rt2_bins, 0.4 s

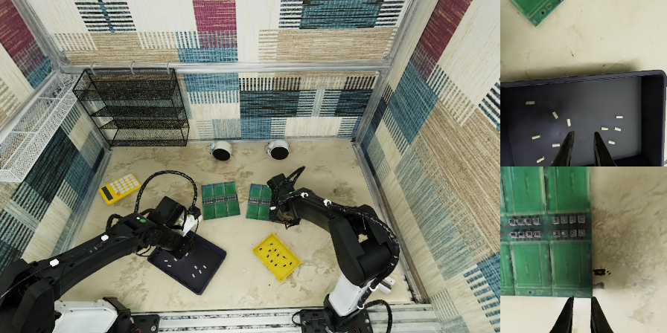R 330 -180 36, 33 2 -94, -19 -98 -9, 16. L 215 135 73, 18 -30 -94, -59 -79 14, 19. Camera -127 -61 884, 63 -1 -77, -3 -100 -1

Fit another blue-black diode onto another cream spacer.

0 89 135 120 135 163 85 210 125 133 124 143 137 137 205
